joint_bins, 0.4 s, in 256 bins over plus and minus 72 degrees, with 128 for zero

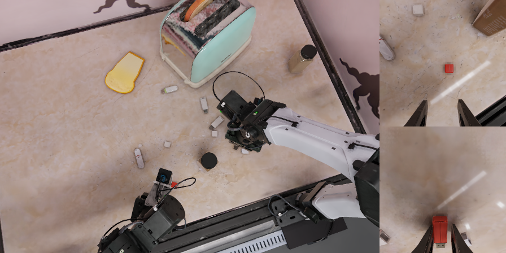R joints 27 97 51 -45 0 69, 234 -189 13, -2 -1 -100, -67 -74 2, 23. L joints -63 71 38 -35 -8 -28, 139 82 71, 31 -26 -92, -57 -82 4, 37. Camera 164 7 750, 21 -8 -97, -30 -95 1

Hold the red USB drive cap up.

128 126 128 128 128 128 2 130 146 134 144 129 130 107
